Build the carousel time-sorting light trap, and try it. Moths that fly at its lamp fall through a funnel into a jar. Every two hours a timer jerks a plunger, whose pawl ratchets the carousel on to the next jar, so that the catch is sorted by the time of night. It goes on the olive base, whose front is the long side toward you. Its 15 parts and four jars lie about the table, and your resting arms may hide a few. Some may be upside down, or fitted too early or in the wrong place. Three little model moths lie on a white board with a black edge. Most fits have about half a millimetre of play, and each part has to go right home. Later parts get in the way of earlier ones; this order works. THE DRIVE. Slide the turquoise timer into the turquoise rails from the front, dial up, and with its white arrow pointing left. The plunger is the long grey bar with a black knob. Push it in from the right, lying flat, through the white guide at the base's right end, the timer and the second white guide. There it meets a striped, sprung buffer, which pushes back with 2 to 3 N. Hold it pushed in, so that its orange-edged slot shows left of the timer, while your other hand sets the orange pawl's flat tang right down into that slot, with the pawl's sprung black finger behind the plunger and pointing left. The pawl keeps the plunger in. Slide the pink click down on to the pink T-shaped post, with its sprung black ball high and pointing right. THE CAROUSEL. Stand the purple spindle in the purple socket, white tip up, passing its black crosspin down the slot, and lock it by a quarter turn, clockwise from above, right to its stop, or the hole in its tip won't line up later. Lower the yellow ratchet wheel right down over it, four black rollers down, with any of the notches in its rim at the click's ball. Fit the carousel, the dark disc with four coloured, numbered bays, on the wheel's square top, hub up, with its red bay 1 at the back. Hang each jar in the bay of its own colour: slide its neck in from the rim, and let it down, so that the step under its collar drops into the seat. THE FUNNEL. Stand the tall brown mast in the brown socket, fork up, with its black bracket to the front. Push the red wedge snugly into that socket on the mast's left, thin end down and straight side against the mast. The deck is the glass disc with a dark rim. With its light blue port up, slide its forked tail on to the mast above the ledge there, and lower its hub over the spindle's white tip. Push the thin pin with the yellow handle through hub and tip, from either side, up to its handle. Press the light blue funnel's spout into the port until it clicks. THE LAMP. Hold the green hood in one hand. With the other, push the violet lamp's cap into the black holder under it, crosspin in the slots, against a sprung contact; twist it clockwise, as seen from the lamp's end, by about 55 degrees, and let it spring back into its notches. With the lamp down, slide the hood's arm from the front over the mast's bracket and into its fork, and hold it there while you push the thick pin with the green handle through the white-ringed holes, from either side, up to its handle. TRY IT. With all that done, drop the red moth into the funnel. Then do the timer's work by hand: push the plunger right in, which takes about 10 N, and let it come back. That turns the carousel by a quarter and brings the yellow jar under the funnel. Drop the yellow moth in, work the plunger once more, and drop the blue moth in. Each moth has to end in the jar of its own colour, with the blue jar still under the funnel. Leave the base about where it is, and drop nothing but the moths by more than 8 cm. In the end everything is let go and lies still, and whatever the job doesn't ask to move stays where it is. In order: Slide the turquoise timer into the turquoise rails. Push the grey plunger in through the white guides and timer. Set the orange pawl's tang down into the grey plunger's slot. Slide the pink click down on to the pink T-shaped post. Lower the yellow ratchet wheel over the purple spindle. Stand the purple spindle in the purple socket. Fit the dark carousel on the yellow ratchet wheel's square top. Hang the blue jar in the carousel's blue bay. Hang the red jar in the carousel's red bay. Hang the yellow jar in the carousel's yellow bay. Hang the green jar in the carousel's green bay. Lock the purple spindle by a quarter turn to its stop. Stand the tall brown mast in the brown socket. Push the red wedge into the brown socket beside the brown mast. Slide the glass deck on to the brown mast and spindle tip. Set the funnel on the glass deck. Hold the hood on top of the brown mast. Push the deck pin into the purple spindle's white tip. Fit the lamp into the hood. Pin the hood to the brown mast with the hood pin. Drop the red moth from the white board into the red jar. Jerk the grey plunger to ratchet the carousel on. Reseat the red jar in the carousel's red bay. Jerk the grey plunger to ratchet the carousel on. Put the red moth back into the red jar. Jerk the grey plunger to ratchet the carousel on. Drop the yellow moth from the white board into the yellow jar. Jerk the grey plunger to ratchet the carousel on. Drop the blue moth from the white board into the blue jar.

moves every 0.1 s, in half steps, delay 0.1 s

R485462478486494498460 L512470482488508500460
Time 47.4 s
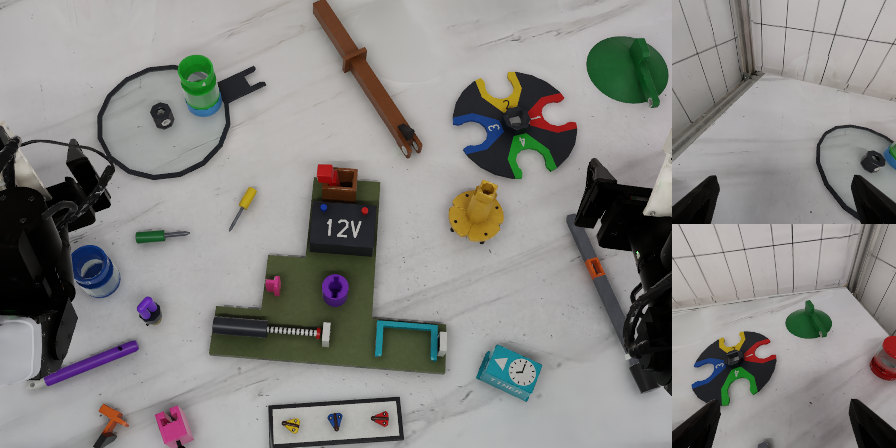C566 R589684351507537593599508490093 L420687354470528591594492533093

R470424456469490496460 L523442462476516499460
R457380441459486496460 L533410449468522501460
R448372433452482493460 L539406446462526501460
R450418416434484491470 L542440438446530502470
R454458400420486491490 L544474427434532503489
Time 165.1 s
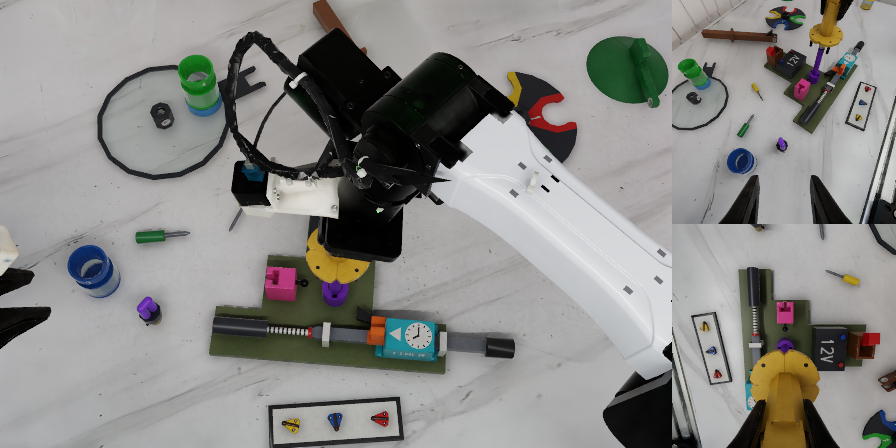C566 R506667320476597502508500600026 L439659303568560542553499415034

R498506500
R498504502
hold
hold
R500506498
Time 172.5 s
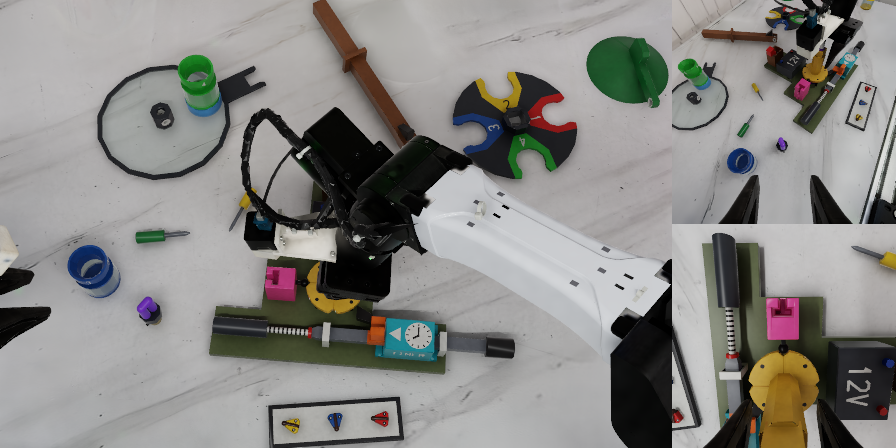C566 R506694321474597502508500600046 L438659303568560542553499415050

R528418496502502500512 L473554534497504506519
R531390502507504505512 L471556536497504510500
R531384504509506509507 L472548532499504510500
R537380503512506510500 L476544530502504512500
R542384500511508509500 L478542529499504510500
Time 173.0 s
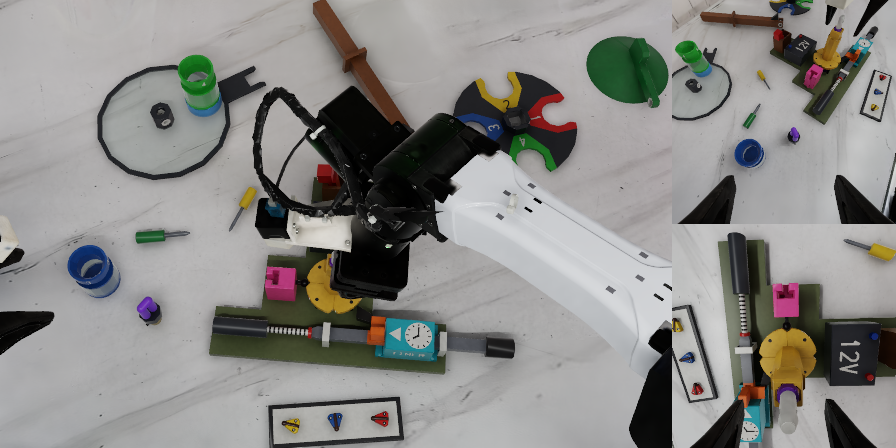C566 R511682320475597502511501599058 L433669309567563540553498415068

R544386500511508509500 L480544529499506510500
R535408501511506509500 L485534522499504508500
R534408499511508509500 L485534522499504508500
R538404499511508509500 L483536523499504510500
R542392500511510509500 L482542527497506508500
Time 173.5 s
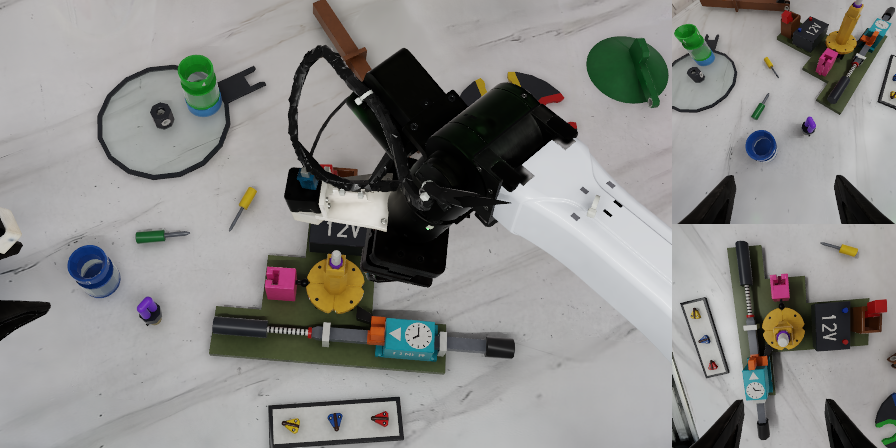C566 R518669319473596505516499599058 L429675313565566538552499414068

R536404501513508508500 L485536520499504508500
R540406500513510508500 L485536522499504508500
R549410501511514507500 L485536524499504510500
R556400508511518509500 L484544527497506508500
R545414506511516509500 L487536522499504506500
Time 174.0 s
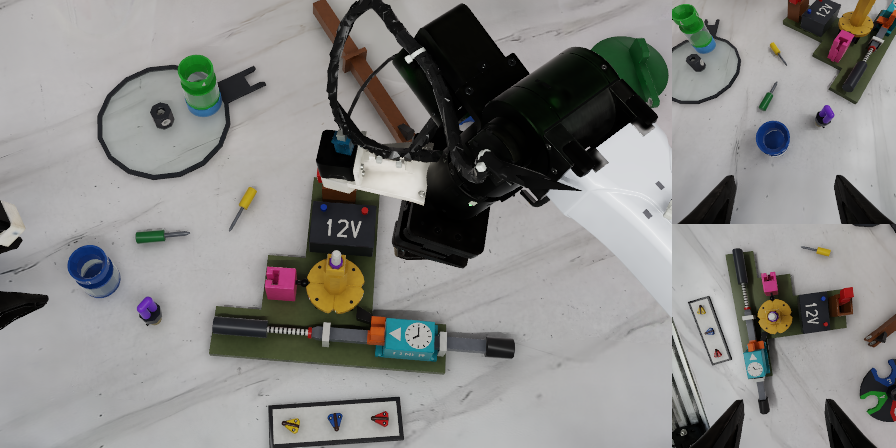C566 R525655321471595512524495597058 L426683317564568536550498414068

R550424513509522509500 L501536522501504506500
R559434520507530507500 L514540526503504506500
R551444521507526507500 L517536522
R553452531507532507500 L508524517
R552464537507536505500 L500510512
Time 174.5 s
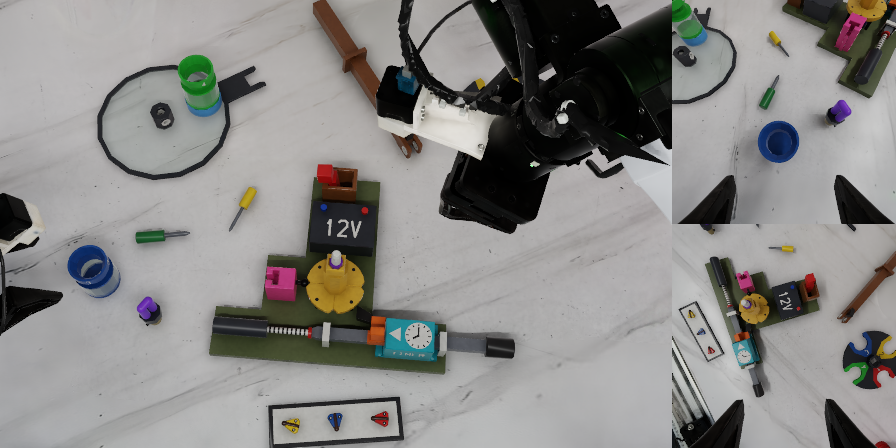C566 R534646326471594518539494592058 L428689320563569534548499412068

R560468552507542507500 L499506506
R566474563507548507500 L501506504
R562482568505548505500 L502506502
R558484571505548505500 L502504500
R556484571507548505500 L504504499
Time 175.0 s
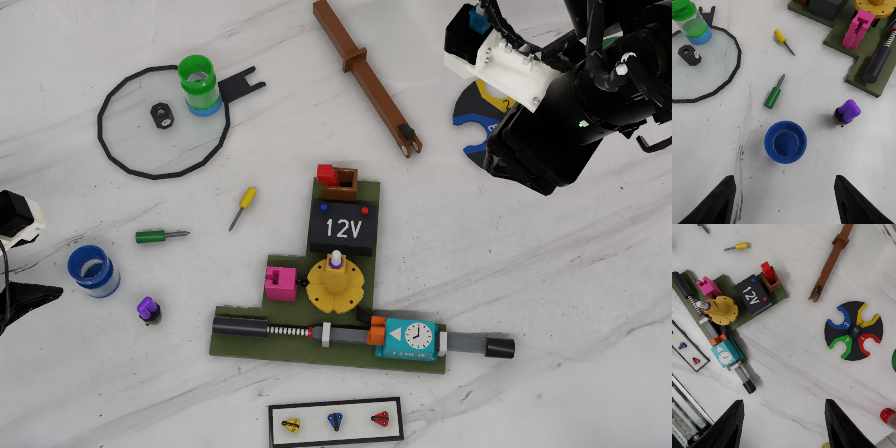C566 R546644337476594526563495577058 L427689321562570535549501413068

R560482570507550505500
R558488571507550505500
R559492574507548505500
R553510573507544505500
R547518574507540505500
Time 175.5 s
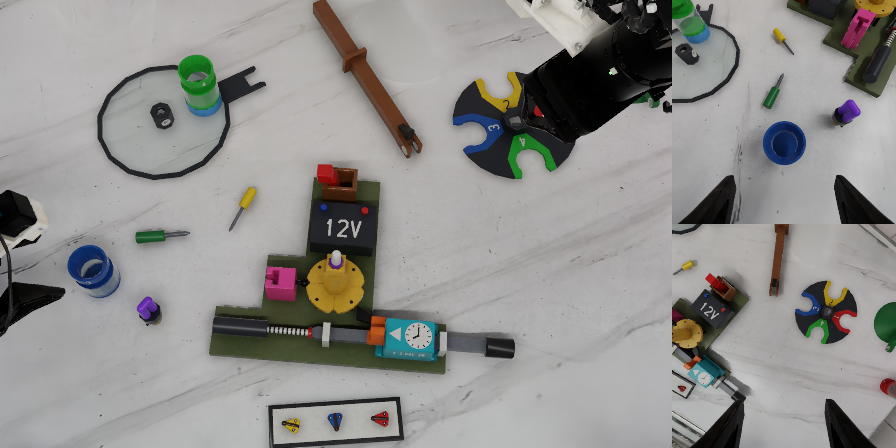C566 R557647349483594530583497555058 L428689321562570535549500413068

R536530572506534503500
R530544569504530501500
R521560564504524501500
R517564562504518501500
R515564561506516501500
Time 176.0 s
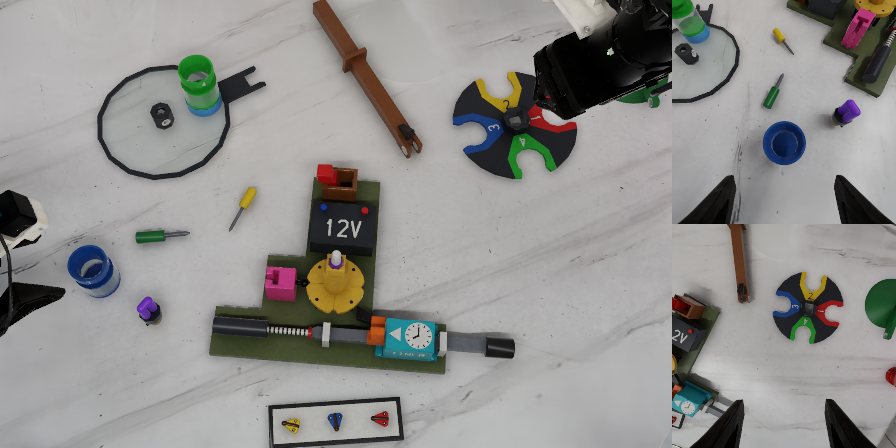C566 R562659357488595527591500541058 L428690321562570535549500413068

R511560565508514501500
R511562563506512499500
R511562565506512499500
R513564563506512499500
R515566561506514499500
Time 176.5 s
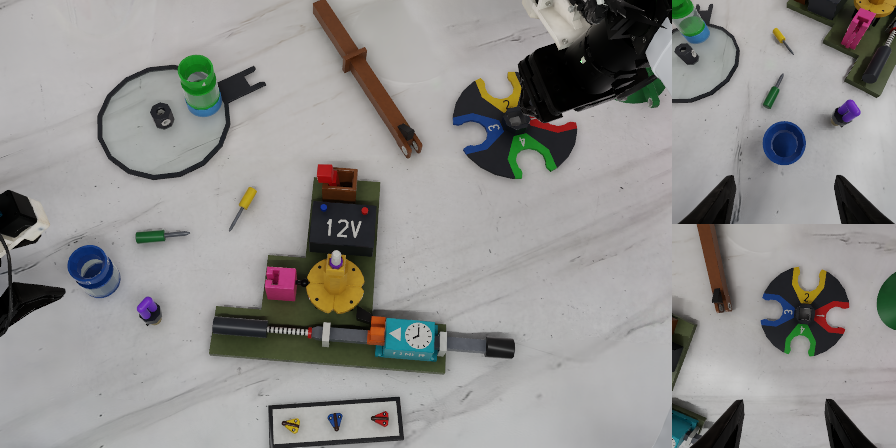C566 R563674365490596524594501535058 L428690321562570535549500413068

R516566558504514499500
R514566559504512499500
R513544547506510499500
R512536545508510499500
R510528541508508499500
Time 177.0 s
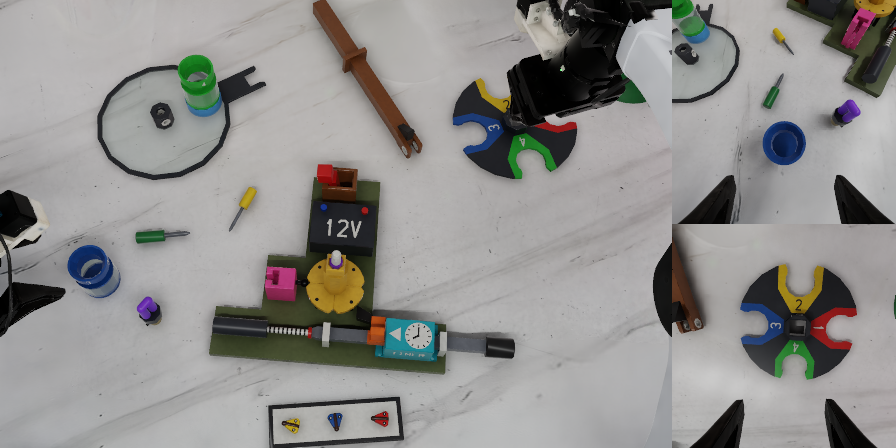C566 R565687372492597521595502530058 L428690321562570535549500413068

R510530541508508499500
R511528535506508499500
R511522533506506499500
R508514531508506501500
R508512529508504501500
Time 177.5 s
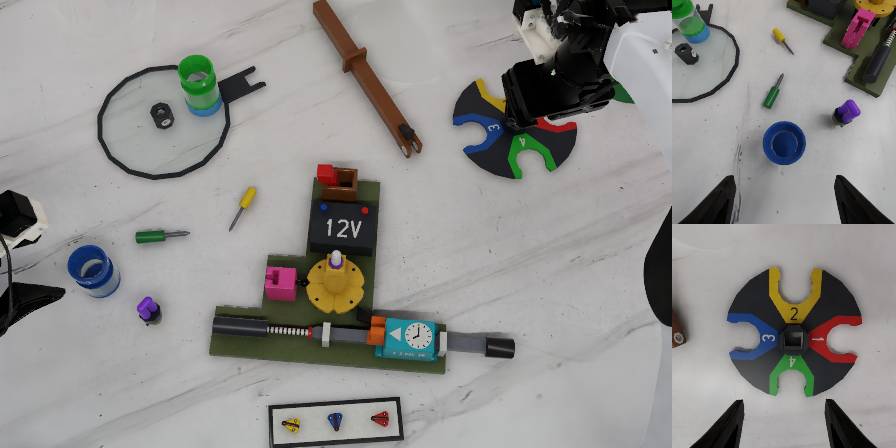C566 R565694375492598520596502528058 L428690321562570535549500413068

R506510527508504501500
R506512525508504499500
R505514523508504499500
R505518522506504499500
R505514520506504499500
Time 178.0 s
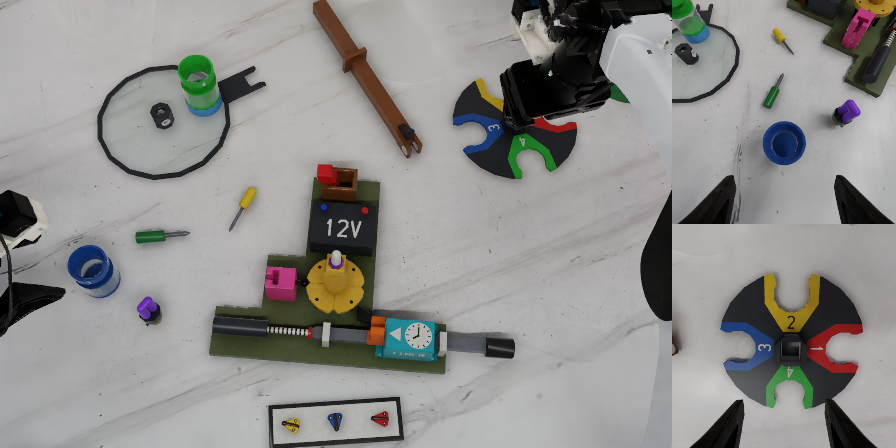C566 R565697377492597522596502527058 L428690321562570535549500413068

R504508518506502499500
R506502515506502499500
R506500515506502499500
R506500515
R506500515
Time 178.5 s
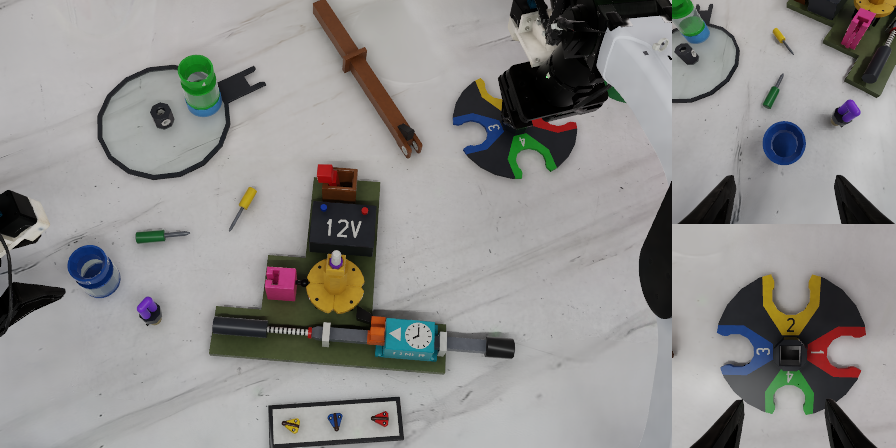C566 R565698377492597522596502527058 L428690321562570535549500413068

R506500513
R505500509
R503498506
R501498504
hold
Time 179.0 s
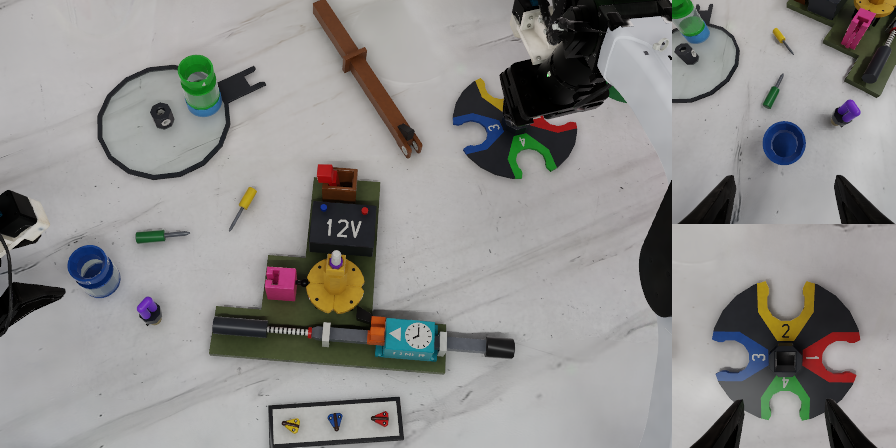C566 R566698379493597524596501526058 L428690321562570535549500413068

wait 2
R497518508 L511516509500502500500
R496534517 L522530515500504498500
R494538517502502500500 L523532517
R494538517 L519528522
R494528515 L514518524
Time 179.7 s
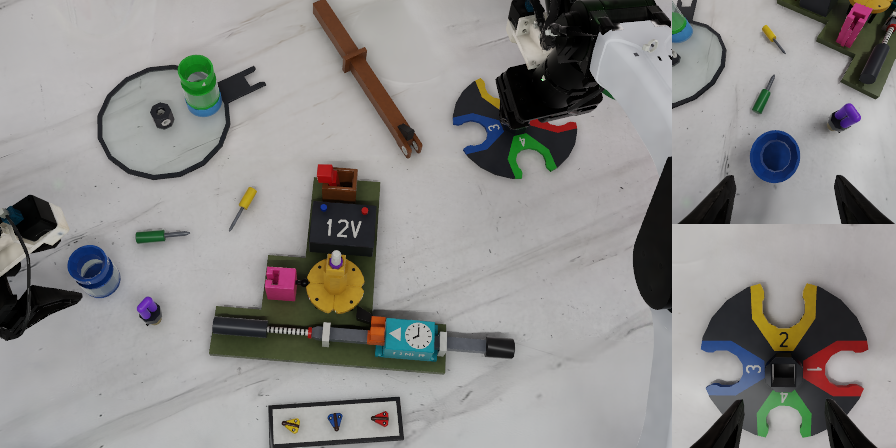C566 R566704381493597524597501525058 L432695322564570531546497411068

R493526511 L512516525
R494522503 L505512522504498499500
R494522501 L503510520
R494522501 L504510516
R492524501 L508508515
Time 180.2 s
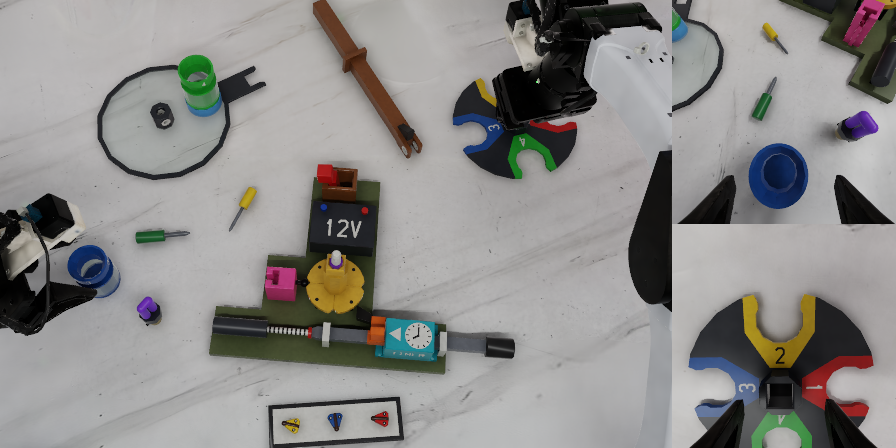C566 R566707383493596525597500525058 L434698324564570531545498411068

R492524499 L508510515
R494524499 L508510517
R496520499 L506508515
R495516497 L502504512
R495512495 L497500510
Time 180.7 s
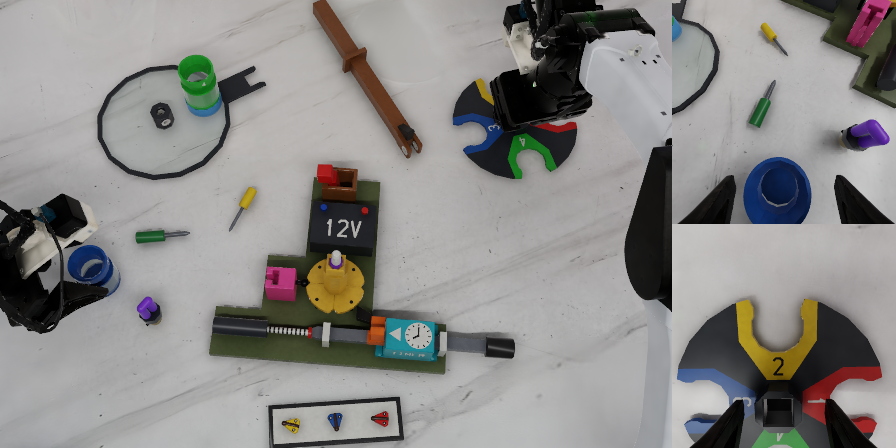C566 R566710384493596526597500525058 L436700325565570531545498411068

R493508495 L497498508
R495508493 L497498506
R495508493 L497498506
R497506494 L499498506
R497502496 L499498504
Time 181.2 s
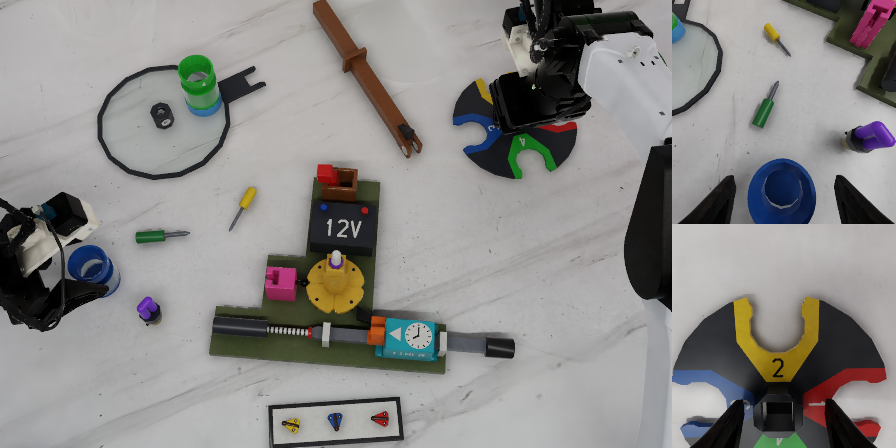C566 R566711384493597525597500525058 L436700326564570532546499411068

hold
hold
hold
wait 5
R498500500500500500460 L500500500500500500460
R498500500500500500460 L500500500500500500460
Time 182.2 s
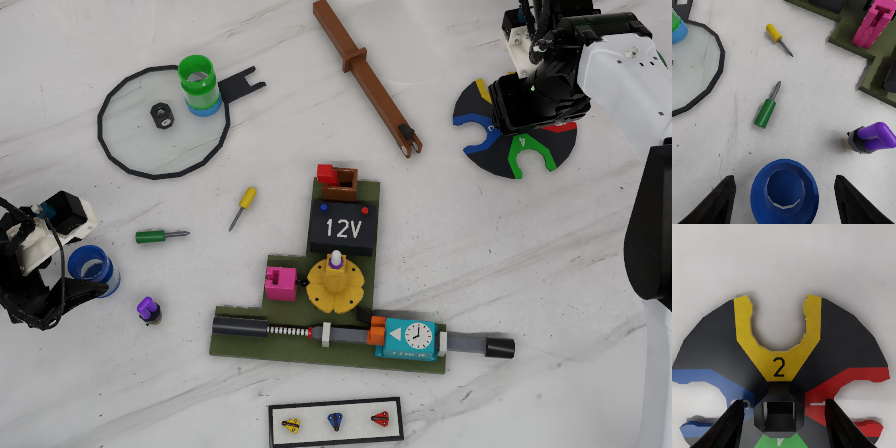C566 R565711383493597525597500525040 L436700326564569533546499411051

R500500500500500500461 L500500500500500500460
R500500500500500500468 L500500500500500500460
R500500500500500500468 L500500500500500500460
R500500500500500500468 L500500500500500500460
hold
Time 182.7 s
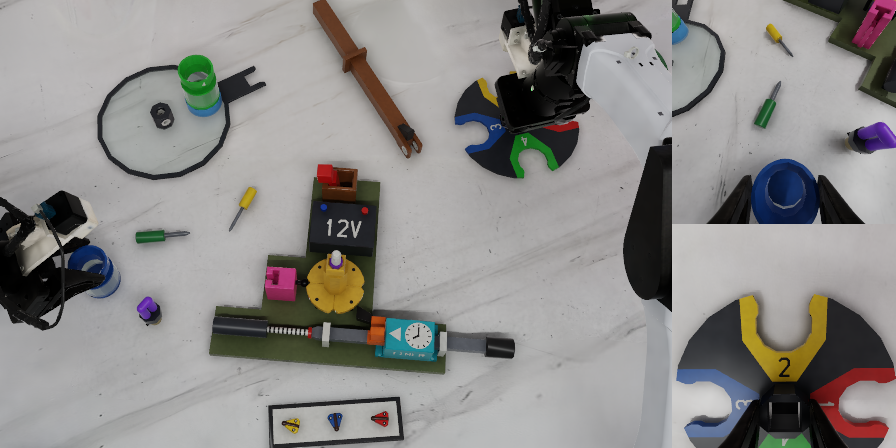C566 R565711383493597525597500525033 L436700326564569533546499411044

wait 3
R500460498 L500466500
R498420498 L498434500
R474392473502486500490 L498402484502498500490
R449370455506472501490 L501380467506496499490
R425370424506458501490 L509380436505494495490
R412362409506448503490 L511388418503492490490
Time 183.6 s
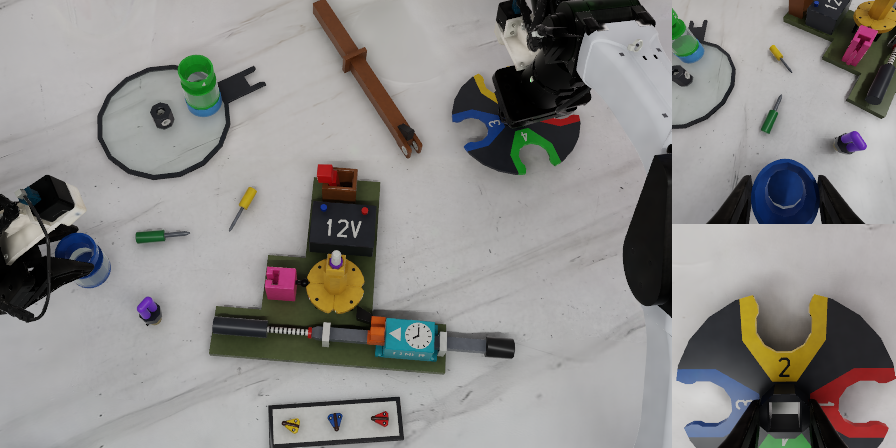C566 R560700378493597522594499533033 L436685324563569536548502412044

R410366406507444505490 L513392409502492486490
R412376403507442505490 L517392407502494484490
R415386399505442505490 L521390408504496483490
R416390395503442504490 L523390406504498483490
R426398407503448506490 L522420430502502486490
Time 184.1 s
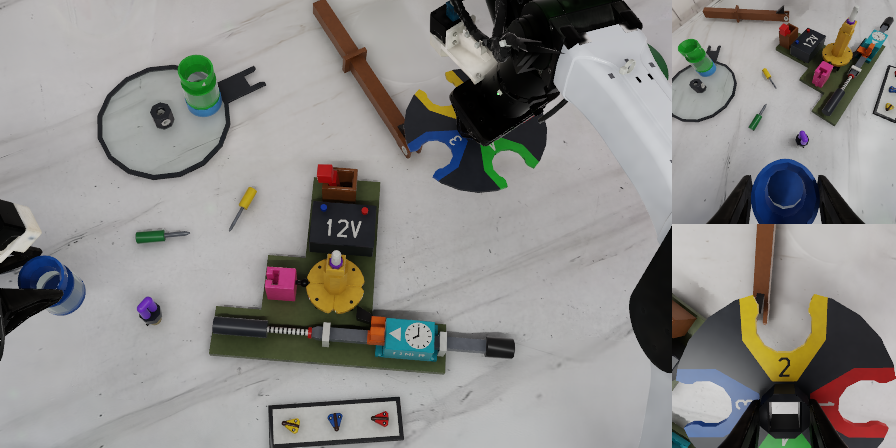C566 R542681361485597520577499563033 L436666308564564543555501416044

R438406418503454506490 L524452452501504490490
R446406431505460507490 L520478473501506492490
R462414449507470507490 L514486484501504496490
R462412447509470509490 L509486491
R458408443509468509490 L507486493
